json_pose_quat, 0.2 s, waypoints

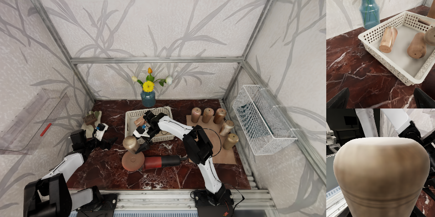R 214 104 212, -64 76 -12, 77 64 2, 62. L 334 272 139, 72 -54 -44, -61 -79 -2, 95. Camera -91 -45 878, 64 -1 -76, -4 -100 -1
{"right": {"position": [0.214, 0.104, 0.212], "rotation": [0.597, -0.310, -0.682, -0.287], "gripper": 0.062}, "left": {"position": [0.334, 0.272, 0.139], "rotation": [0.160, 0.803, -0.279, 0.503], "gripper": 0.095}}

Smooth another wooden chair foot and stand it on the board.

{"right": {"position": [0.208, 0.105, 0.206], "rotation": [0.617, -0.313, -0.669, -0.271], "gripper": 0.022}, "left": {"position": [0.329, 0.273, 0.127], "rotation": [0.173, 0.812, -0.281, 0.481]}}
